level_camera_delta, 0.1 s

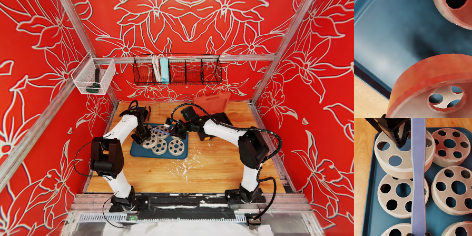R -47 714 468, -75 66 11, 11 -3 99, 12. L -218 765 445, 1 100 0, 73 0 68, 41. Camera 865, -2 77 64, 100 2 0

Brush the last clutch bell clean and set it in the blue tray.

R497517503496500500488 L500500500500481500480
